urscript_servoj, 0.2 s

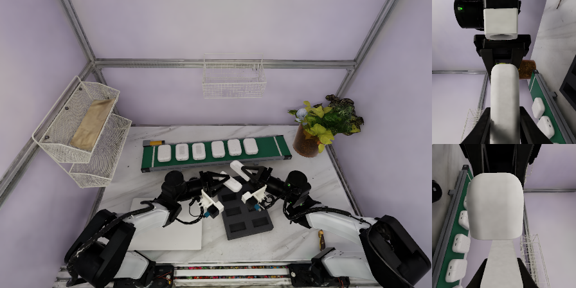R joints 27 75 26 49 -30 -89, 295 -48 228, 53 85 -2, 2 1 100, 27. L joints -29 80 28 52 45 90, 261 21 226, 27 -96 -1, -1 1 -100, 27. Camera -119 70 887, 64 -2 -77, -2 -100 1
servoj([0.4793, 1.3106, 0.4526, 0.8535, -0.5288, -1.5616]) # right
rq_move(180) # right
servoj([-0.5117, 1.4017, 0.4801, 0.9081, 0.7825, 1.5716]) # left
rq_move(180) # left

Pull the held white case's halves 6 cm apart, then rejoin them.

servoj([0.5431, 1.3154, 0.4560, 0.8547, -0.5281, -1.5620]) # right
rq_move(222) # right
rq_move(222) # left
